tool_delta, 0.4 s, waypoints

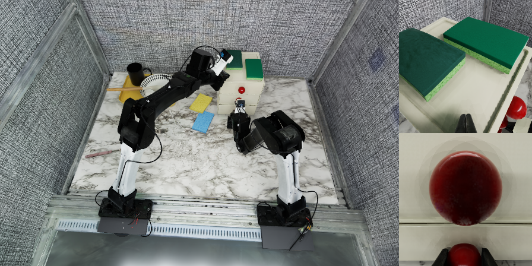R 181 855 663, 5 30 95, 100 -1 -5, 31. L 114 662 708, 75 42 52, 56 3 -83, 0. Camera 900, 0 84 54, 100 0 0

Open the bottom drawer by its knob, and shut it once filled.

R480499441500499500469 L488505504498496499500
